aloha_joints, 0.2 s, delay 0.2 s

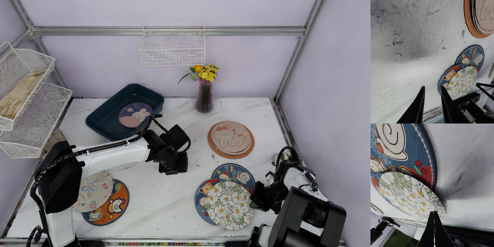R joints -29 74 34 -59 -20 -1, 149 -314 38, 2 38 -93, -49 -81 -34, 0. L joints -52 110 84 -43 6 -53, 261 -55 89, 13 -34 -93, -2 -94 34, 27. Camera -129 -74 824, 64 1 -76, 0 -100 0
[-0.909, 1.925, 1.463, -0.755, 0.099, -0.926, 0.29, -0.500, 1.294, 0.589, -1.037, -0.352, -0.010, 0.00]

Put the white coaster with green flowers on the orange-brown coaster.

[-1.023, 2.030, 1.584, -0.835, 0.113, -0.970, 0.30, -0.500, 1.294, 0.589, -1.037, -0.352, -0.010, 0.00]
